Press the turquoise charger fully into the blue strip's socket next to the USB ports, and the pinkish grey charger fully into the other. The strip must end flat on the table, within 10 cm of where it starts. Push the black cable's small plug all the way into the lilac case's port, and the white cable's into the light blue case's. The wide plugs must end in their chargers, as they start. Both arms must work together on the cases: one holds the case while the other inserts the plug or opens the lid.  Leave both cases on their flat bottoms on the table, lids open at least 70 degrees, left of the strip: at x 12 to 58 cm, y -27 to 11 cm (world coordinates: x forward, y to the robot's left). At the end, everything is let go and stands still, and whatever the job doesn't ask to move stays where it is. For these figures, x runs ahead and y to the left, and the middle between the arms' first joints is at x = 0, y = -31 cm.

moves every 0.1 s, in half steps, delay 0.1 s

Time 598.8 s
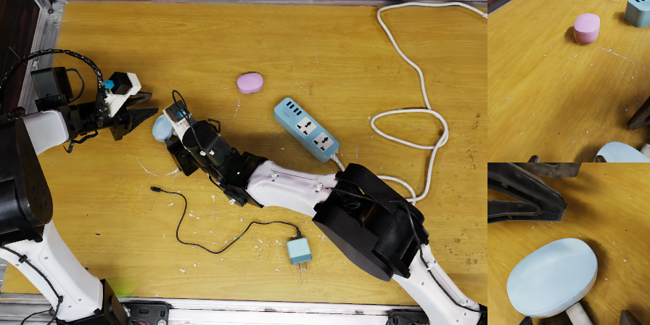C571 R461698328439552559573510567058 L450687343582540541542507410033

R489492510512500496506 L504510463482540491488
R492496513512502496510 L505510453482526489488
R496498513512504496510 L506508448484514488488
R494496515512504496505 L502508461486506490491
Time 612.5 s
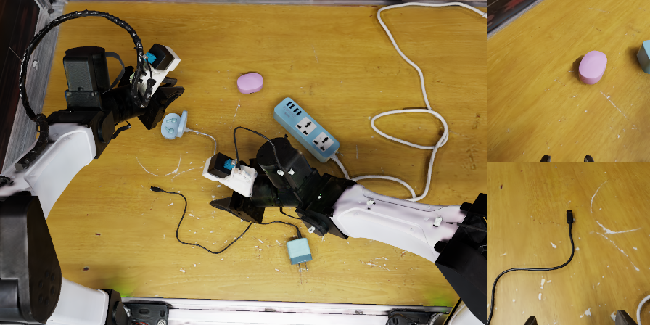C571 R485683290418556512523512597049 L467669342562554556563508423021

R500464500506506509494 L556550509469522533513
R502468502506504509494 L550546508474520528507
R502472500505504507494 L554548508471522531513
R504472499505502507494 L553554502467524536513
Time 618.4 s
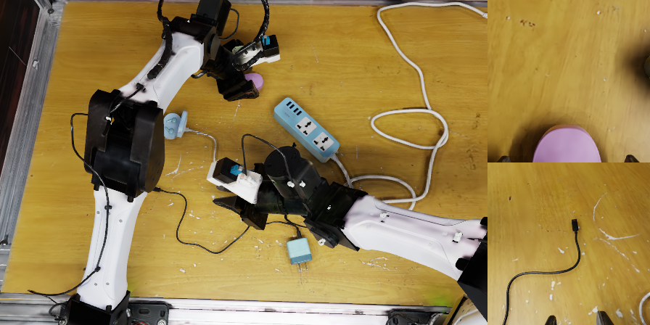C571 R486679289416552516525511596027 L503696359555583511521499402070

L502514500497500496488
L502514498497500496488
L500514498495500497488
L499516496495502497488
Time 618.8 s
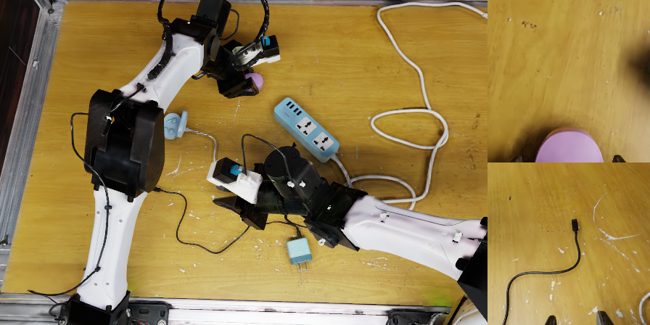C571 R486679289416552516525511596027 L503696360556582512521500402054

L499514496496500499488
L498514498496500499488
L498514498498500500488
L496514499498500500488
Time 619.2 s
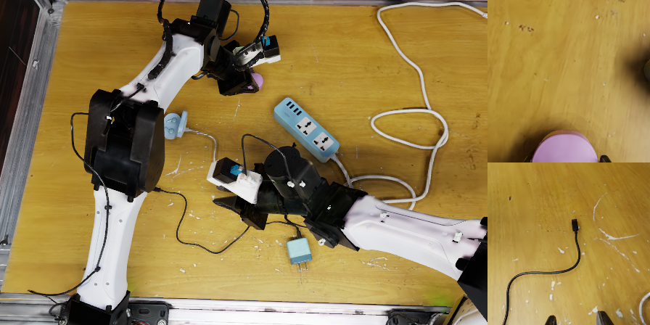C571 R486679289416552516525511596027 L504696360557581511520500402040

L498514498498500500494
L498514498498500500494
L498492498498500502494
L498470498498500502504
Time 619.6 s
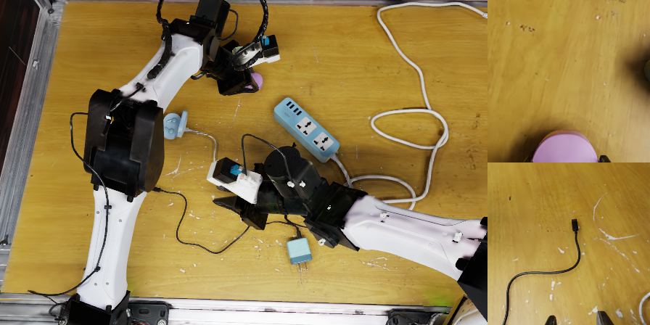C571 R486679289416552516525511596027 L504696360558581511520499402040

L498470498
L498472500
L498478502
L498482502
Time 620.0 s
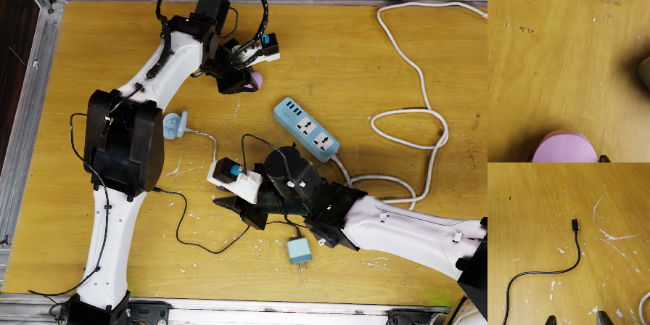C571 R486679289416552516525511596027 L503695359557581510520498402040

L501482504
L501480506
L501482506
L501486504
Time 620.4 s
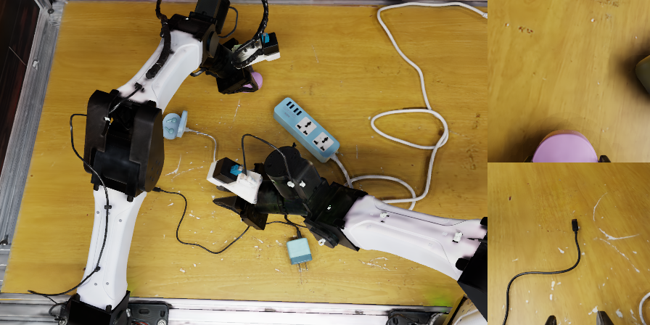C571 R486679289416552516525511596027 L503694359557581510520498402040

L498492502
L498494500
L500494502
L498494502
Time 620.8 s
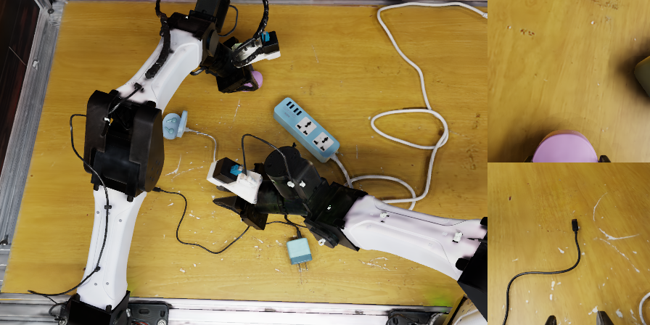C571 R486679289416552516525511596027 L503693359557582510520498402040

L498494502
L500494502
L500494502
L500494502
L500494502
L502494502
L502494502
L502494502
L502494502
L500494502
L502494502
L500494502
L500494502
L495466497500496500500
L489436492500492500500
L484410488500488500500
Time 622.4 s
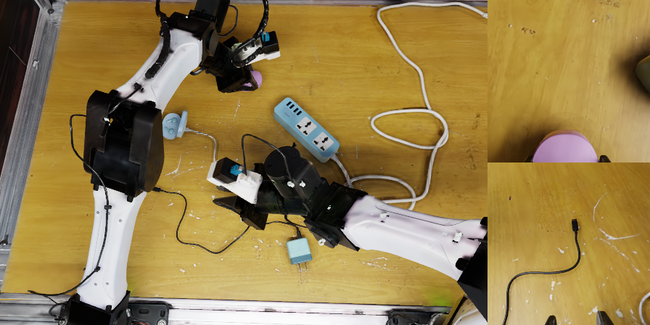C571 R486679289416552516525511596027 L503692359556582510520498402040

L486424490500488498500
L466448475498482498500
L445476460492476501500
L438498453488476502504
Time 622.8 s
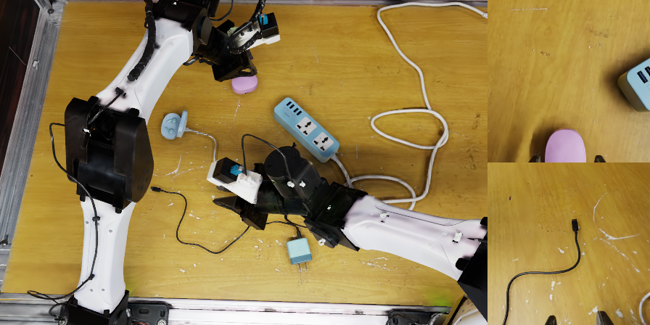C571 R486679289416552516525511596027 L501678357557580516524502403034

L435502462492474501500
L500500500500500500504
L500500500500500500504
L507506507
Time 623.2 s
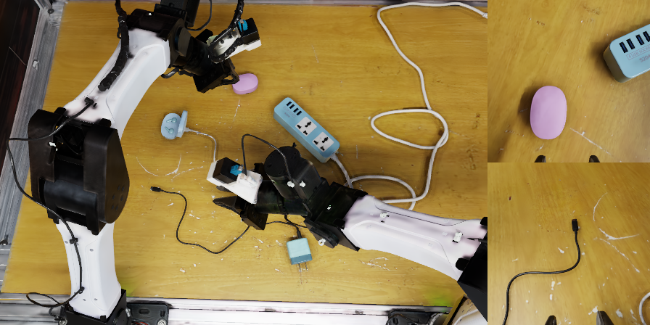C571 R486679289416552516525511596027 L493673353556581520532502405026

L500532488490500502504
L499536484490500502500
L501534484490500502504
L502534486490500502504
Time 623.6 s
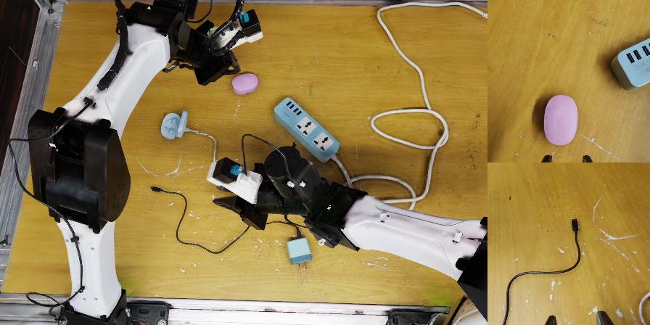C571 R486679289416552516525511596027 L494672354556580522532503405019

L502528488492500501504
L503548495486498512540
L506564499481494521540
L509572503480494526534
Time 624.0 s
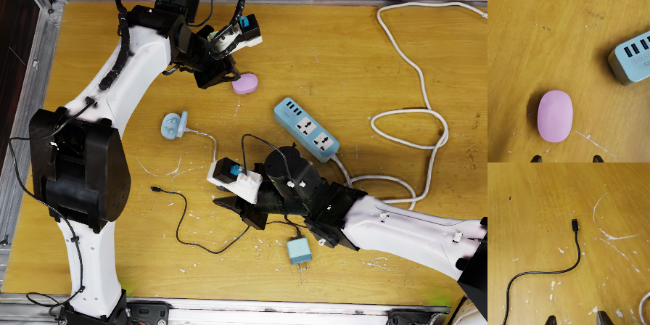C571 R486679289416552516525511596027 L494674353554582520532502405043

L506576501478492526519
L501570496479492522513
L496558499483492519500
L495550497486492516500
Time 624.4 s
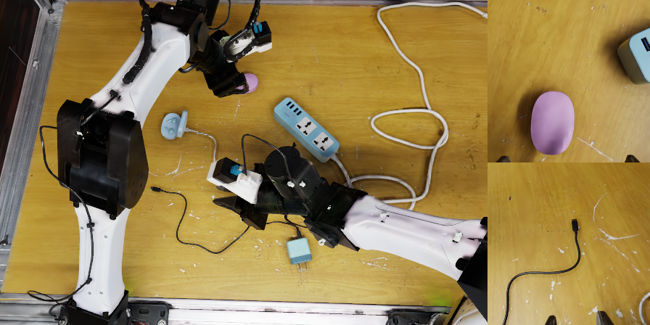C571 R486679289416552516525511596027 L496682354546588515533499406071

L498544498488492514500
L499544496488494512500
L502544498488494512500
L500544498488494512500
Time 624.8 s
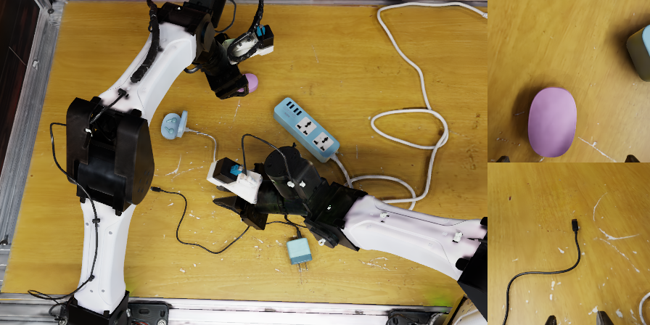C571 R486679289416552516525511596027 L496685355541590514535498407071

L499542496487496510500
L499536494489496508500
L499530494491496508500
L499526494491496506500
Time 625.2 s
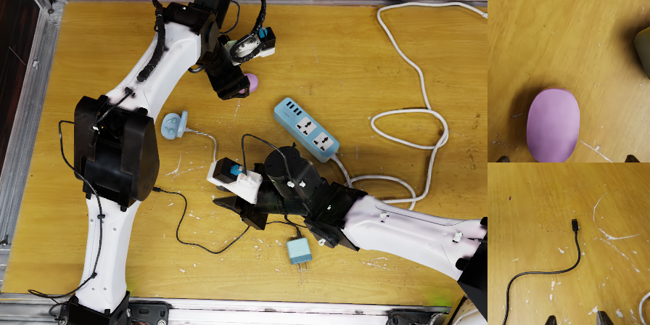C571 R486679289416552516525511596027 L496687355538591513536497407071

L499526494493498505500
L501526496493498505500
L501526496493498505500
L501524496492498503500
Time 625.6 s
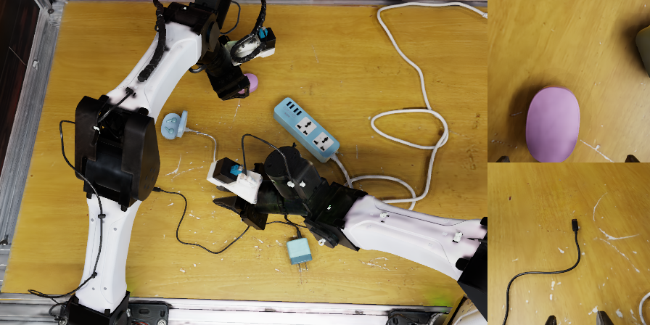C571 R486679289416552516525511596027 L496688355537592512537497407071

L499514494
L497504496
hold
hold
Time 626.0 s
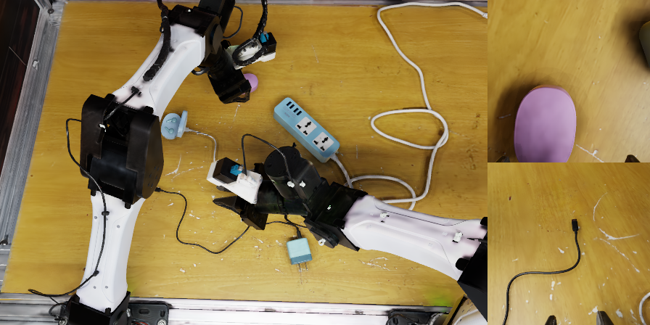C571 R486679289416552516525511596027 L496691354536593509538494408071

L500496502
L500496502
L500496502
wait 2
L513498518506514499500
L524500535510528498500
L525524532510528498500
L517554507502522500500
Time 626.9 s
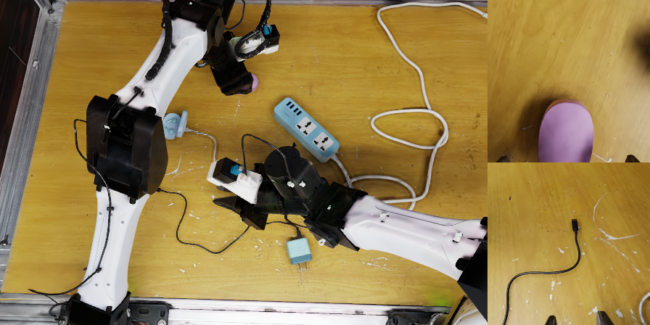C571 R486679289416552516525511596027 L498689360537592513534500406071

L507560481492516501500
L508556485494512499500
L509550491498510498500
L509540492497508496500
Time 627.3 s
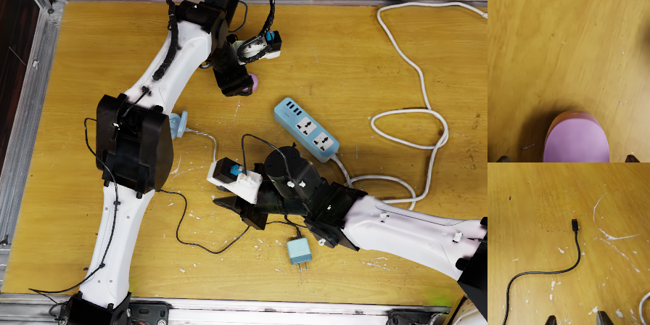C571 R486679289416552516525511596027 L498694360536593511529500404071

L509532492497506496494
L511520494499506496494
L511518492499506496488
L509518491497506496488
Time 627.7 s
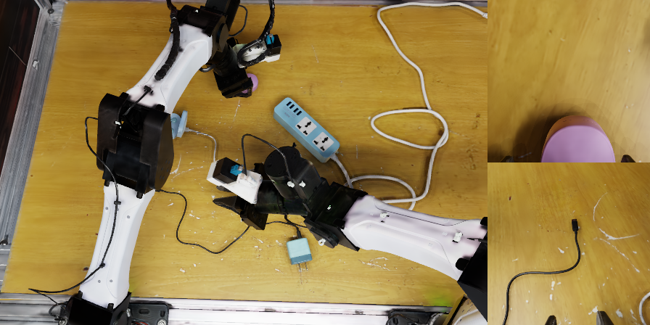C571 R486679289416552516525511596027 L498697360536593511528500404064

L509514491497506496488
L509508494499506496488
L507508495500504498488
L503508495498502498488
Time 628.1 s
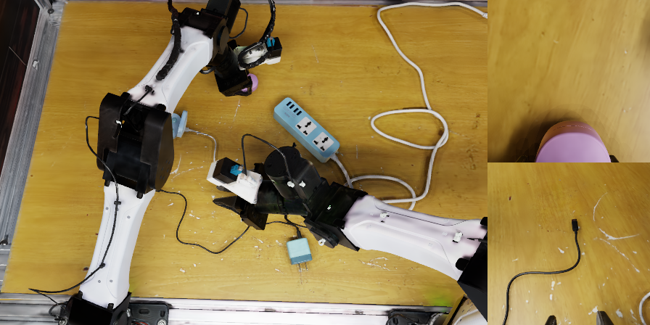C571 R486679289416552516525511596027 L499698359538592510526499404046

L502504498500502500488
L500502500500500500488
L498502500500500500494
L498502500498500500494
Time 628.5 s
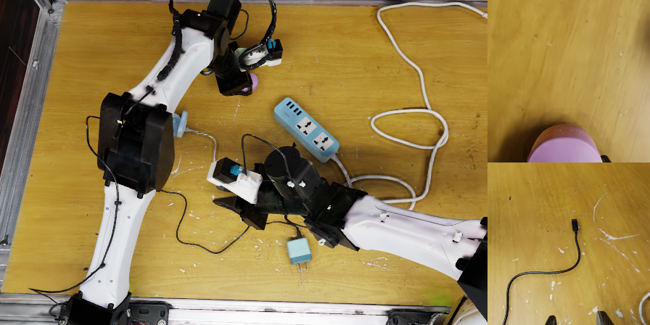C571 R486679289416552516525511596027 L499699359538592509525499403040

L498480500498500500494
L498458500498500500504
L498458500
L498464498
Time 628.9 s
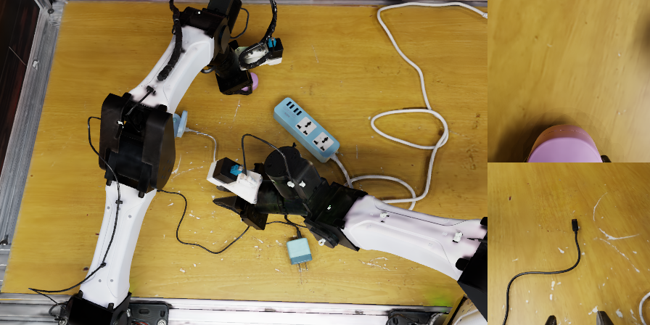C571 R486679289416552516525511596027 L500697359538592508525498403040

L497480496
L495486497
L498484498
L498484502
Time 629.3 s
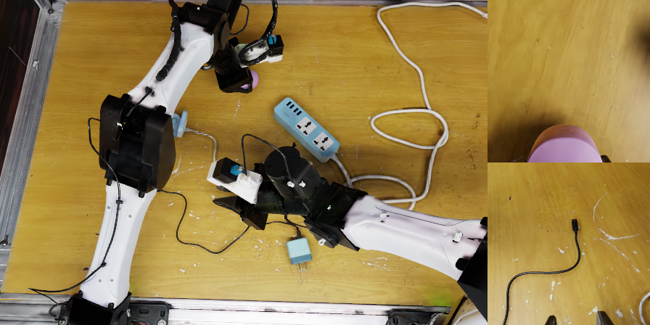C571 R486679289416552516525511596027 L499696359538592507525497403040

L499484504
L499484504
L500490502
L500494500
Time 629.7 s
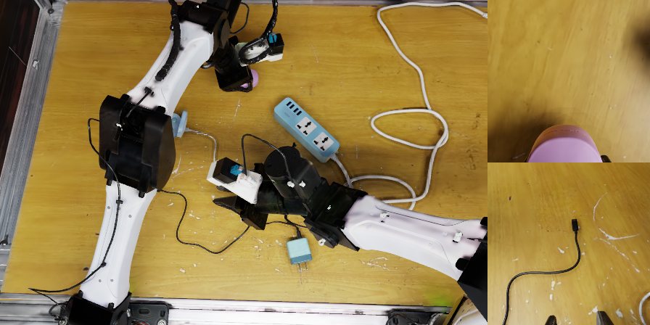C571 R486679289416552516525511596027 L499694359538592508525498403040

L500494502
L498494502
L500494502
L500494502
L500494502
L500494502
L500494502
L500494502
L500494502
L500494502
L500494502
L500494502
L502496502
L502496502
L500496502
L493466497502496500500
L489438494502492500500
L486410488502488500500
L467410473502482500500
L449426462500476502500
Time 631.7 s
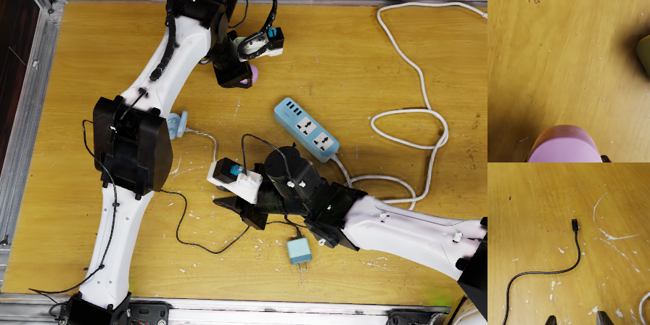C571 R486679289416552516525511596027 L499686358539592510526499404040

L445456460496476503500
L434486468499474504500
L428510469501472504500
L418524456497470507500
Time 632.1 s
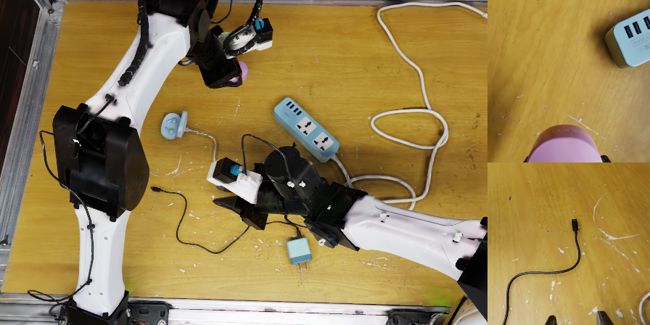C571 R486679289416552516525511596027 L492676350539591512535498406040

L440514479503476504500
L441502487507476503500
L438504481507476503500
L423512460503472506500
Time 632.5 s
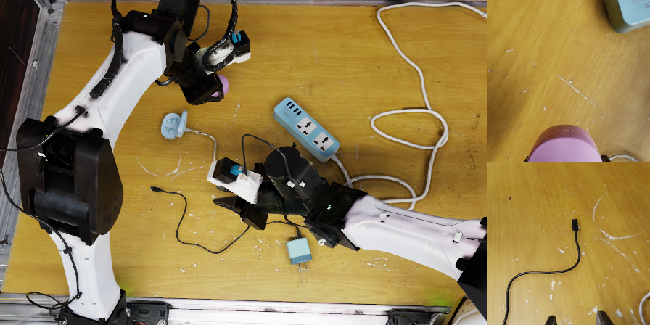C571 R486679289416552516525511596027 L483677343537591515544497410040

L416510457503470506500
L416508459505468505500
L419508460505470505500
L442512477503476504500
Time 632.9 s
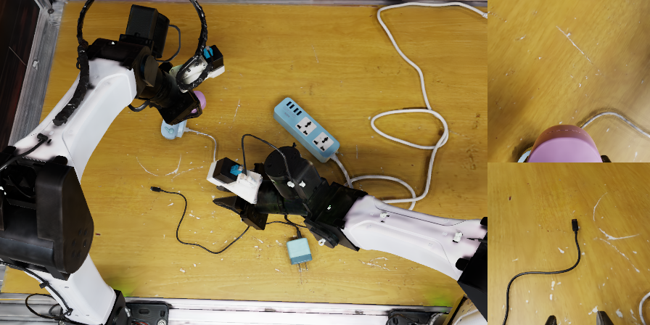C571 R486679289416552516525511596027 L472676334535592520555497416040

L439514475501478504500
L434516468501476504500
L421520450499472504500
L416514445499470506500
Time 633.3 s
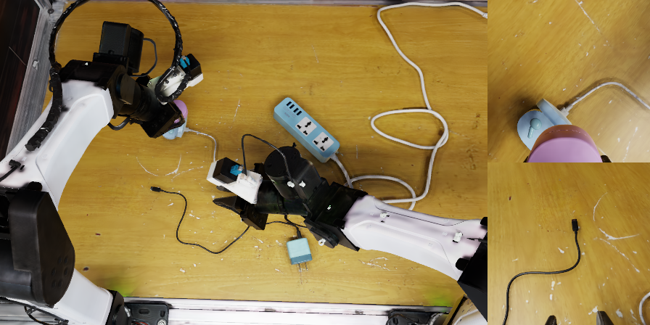C571 R486679289416552516525511596027 L463676328533591524563498422040

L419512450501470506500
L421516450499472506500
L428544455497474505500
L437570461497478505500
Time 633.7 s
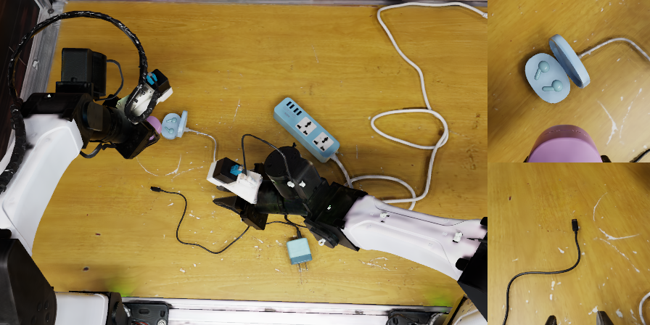C571 R486679289416552516525511596027 L451675319529591530573499431040

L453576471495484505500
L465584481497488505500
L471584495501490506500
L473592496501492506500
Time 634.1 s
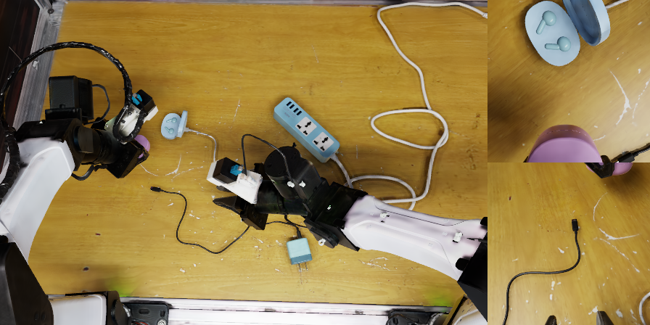C571 R486679289416552516525511596027 L445684313527591530577498437040

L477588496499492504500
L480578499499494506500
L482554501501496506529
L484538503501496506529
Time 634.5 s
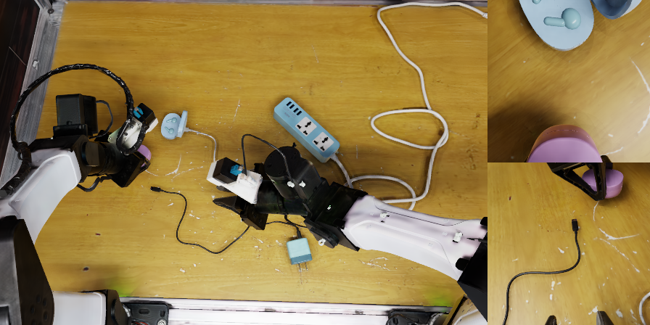C571 R486679289416552516525511596027 L444694313527591531579498438045

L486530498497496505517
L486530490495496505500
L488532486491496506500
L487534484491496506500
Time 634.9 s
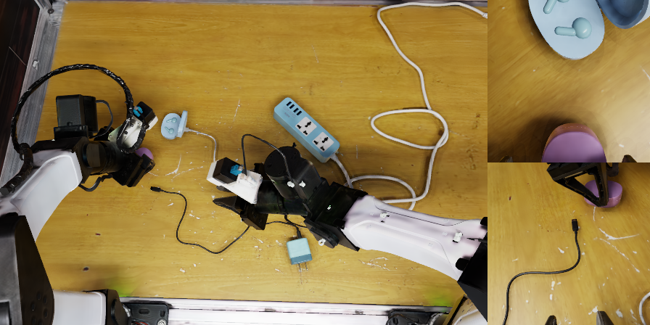C571 R486679289416552516525511596027 L443694314526590534579500438068

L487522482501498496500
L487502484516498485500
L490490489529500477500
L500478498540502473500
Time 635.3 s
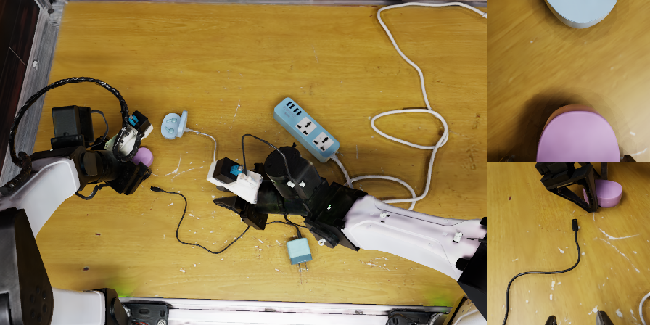C571 R486679289416552516525511596027 L440699311527590535581499441068

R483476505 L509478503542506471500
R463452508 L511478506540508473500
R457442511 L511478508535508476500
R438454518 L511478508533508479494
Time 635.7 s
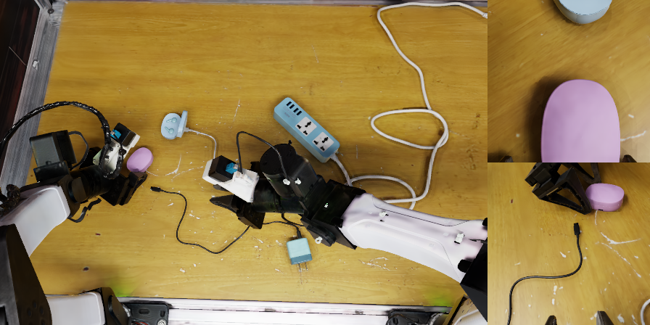C571 R483675289416552515524510597027 L439698309537579550582498442068

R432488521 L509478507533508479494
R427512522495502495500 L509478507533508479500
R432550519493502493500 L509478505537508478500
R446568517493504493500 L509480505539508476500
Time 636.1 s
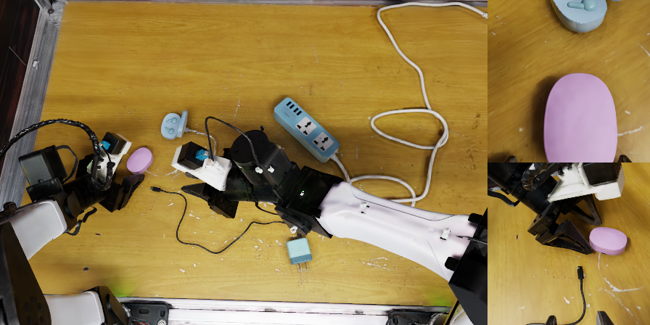C571 R471669292414550515523509597027 L438698308543568559582498443062

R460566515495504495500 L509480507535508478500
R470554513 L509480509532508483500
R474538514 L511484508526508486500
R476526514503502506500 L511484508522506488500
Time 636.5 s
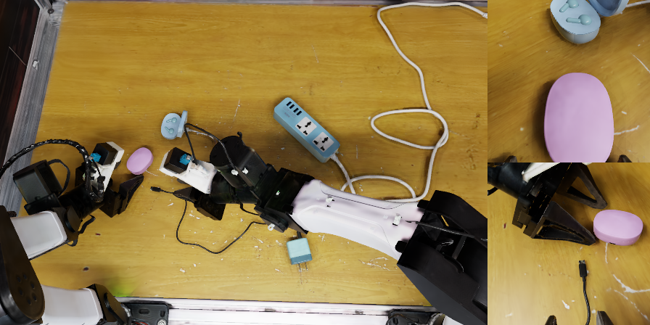C571 R467681293418555514524512596027 L438698308549555567581499442062

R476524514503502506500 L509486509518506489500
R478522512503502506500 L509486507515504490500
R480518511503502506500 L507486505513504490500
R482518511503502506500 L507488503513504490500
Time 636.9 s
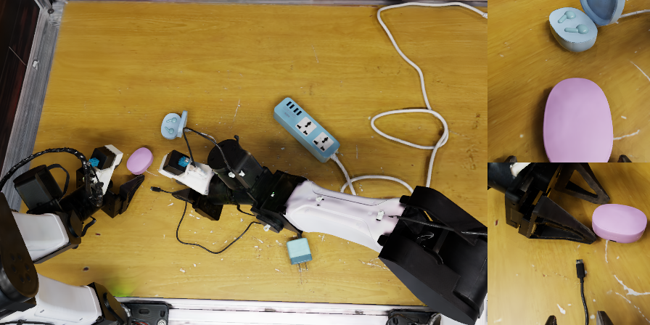C571 R465685293417554514524512596027 L438698309551549570581500441062

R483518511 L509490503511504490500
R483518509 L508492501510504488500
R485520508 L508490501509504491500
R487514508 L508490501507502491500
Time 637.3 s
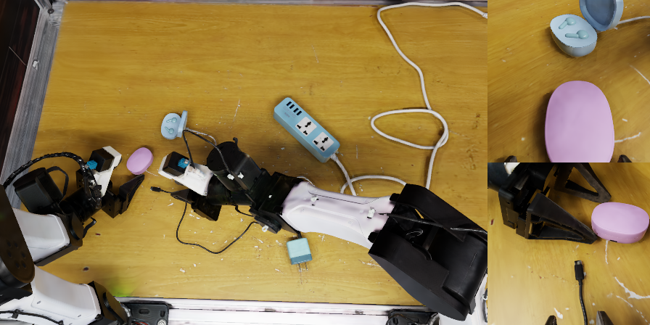C571 R464687294417553514524511596027 L438698309553545572581501441062

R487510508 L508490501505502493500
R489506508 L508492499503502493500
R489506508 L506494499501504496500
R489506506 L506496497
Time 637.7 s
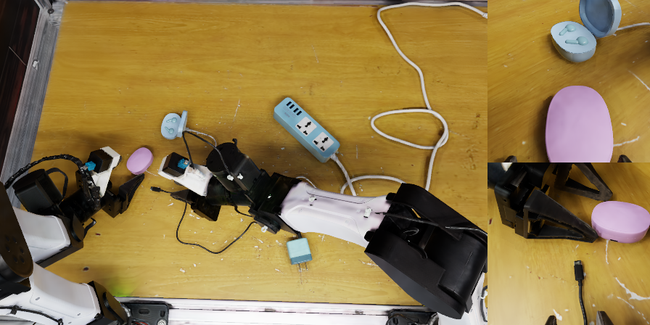C571 R464688294417553514524511597027 L439697309554542573580501441062

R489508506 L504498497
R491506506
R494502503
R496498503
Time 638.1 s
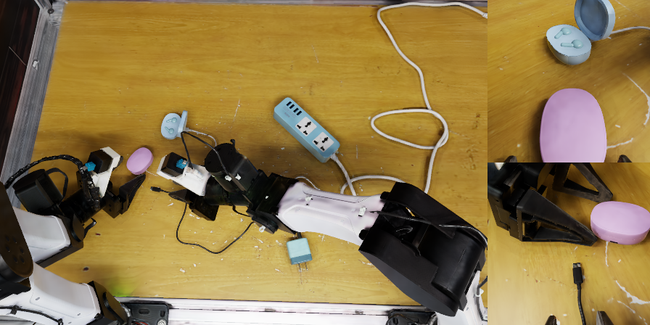C571 R463689295416553515524511596027 L439697309555542572580499440062

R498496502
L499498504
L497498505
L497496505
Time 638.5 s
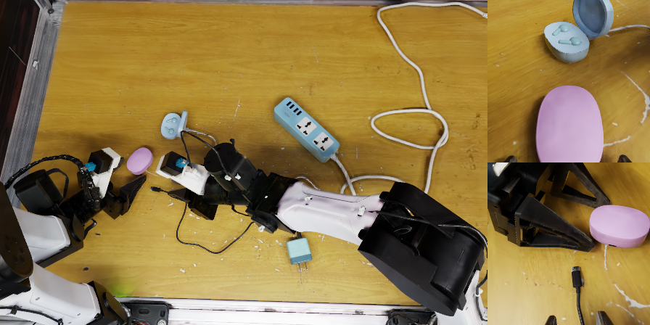C571 R462688295416552515524511596027 L440697309555542572580498440062

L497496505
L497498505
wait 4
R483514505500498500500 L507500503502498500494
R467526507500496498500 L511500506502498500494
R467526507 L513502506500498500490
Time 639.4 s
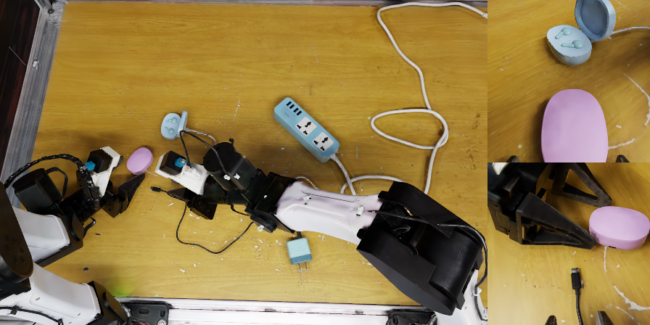C571 R461689296416552515524511596027 L439696310555541573580500440059

R472528500 L512508500496498499489
R477526498499494496500 L507512495493496497492
R476524500500494498500 L503514493491496497500
R482524499499494496500 L505514493491496497500
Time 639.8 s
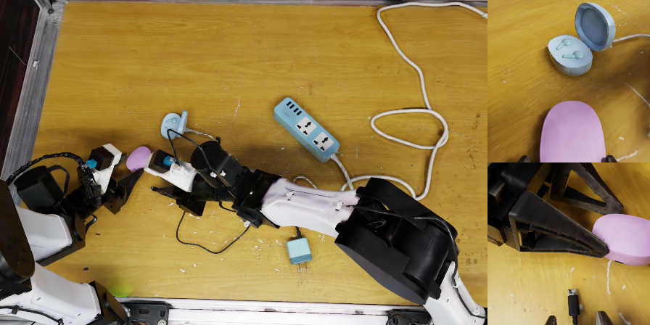C571 R456692297415551515523511597027 L440695311555540573579503439047

R489524496497494496500 L505514493491496497494
R491522493497496496500 L505514493493496497494
R491522491 L503510495496498499488
R492520491 L500506498498498498488
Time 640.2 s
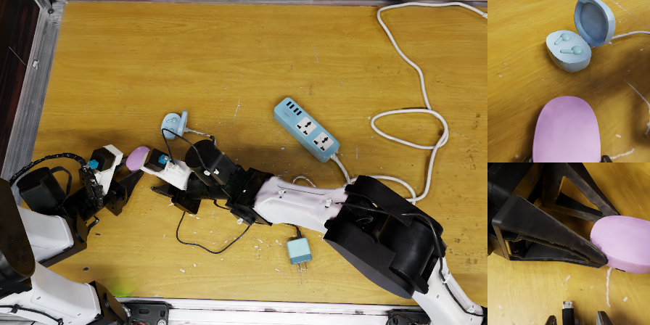C571 R453695299416552515523511597027 L441696310554541573580500440040

R494514491 L500496500500500500488
R497508492 L500492500500500500488
R499506494 L500492500500500500494
R499506494 L500492500500500500494
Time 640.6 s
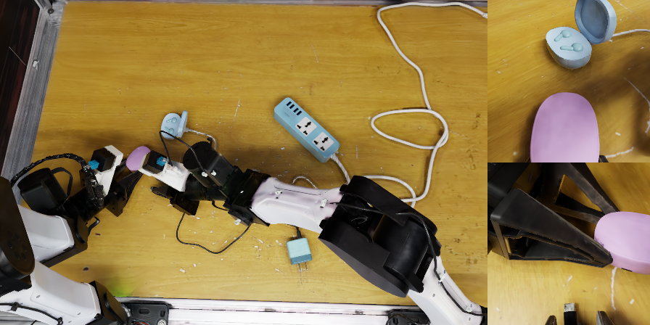C571 R453696298416552514523511597027 L441697310554542573581499441037

R501508492 L500492500500502500494
R501506494 L500492500502502500504
R501506494 L500492502
R501504496 L500492502
